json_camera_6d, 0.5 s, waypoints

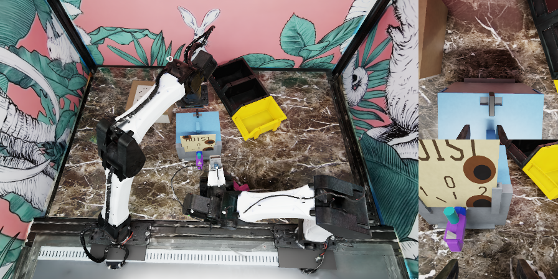R 16 107 805, -7 -54 84, 100 -6 5, 50. L -56 -128 855, -1 12 99, 100 -7 2, 23. Camera 875, 0 -47 -88
{"right": {"position": [0.016, 0.107, 0.805], "rotation": [-0.021, -0.838, -0.545, 0.997, -0.056, 0.047], "gripper": 0.050}, "left": {"position": [-0.056, -0.128, 0.855], "rotation": [-0.069, -0.990, 0.123, 0.998, -0.067, 0.019], "gripper": 0.023}}

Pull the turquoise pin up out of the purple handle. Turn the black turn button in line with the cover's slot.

{"right": {"position": [-0.020, 0.110, 0.789], "rotation": [-0.028, -0.806, -0.592, 0.998, -0.051, 0.023], "gripper": 0.038}, "left": {"position": [-0.059, -0.124, 0.851], "rotation": [-0.071, -0.988, 0.140, 0.997, -0.067, 0.029], "gripper": 0.022}}
